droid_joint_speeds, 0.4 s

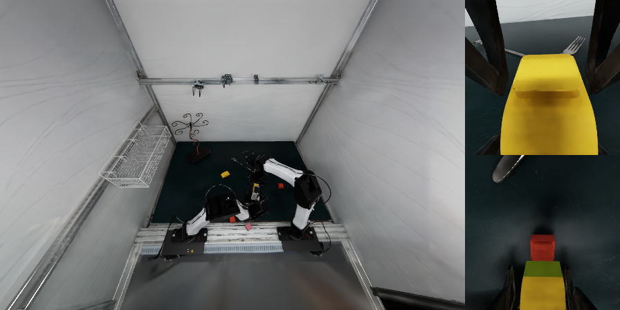R joints 35 107 84 -67 0 45, 282 -105 89, 0 1 -100, -17 -99 -1, 55. L joints -76 128 59 32 -62 -31, 253 -95 30, 95 -15 -28, -17 -98 -4, 76. Camera -133 65 886, 64 -1 -77, -2 -100 0

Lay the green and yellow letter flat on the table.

[-0.03, -0.04, 0.37, -0.41, 0.00, -0.03, 0.40, -0.04, -0.10, -0.02, -0.11, -0.06, -0.06, 0.17]
